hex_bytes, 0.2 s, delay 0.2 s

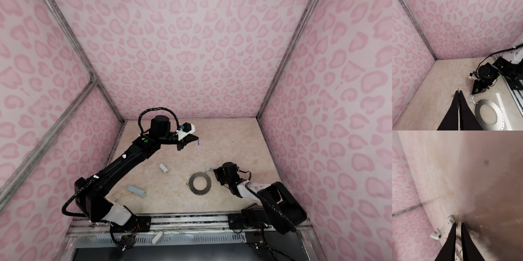R 111 871 375, -42 67 61, 34 74 -58, 9. L -10 558 408, 92 32 21, 16 19 -97, 2. Camera 888, -1 77 63, 100 1 0

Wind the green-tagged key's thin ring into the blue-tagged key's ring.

8048037FC800800800E5E800800800800800800FFF
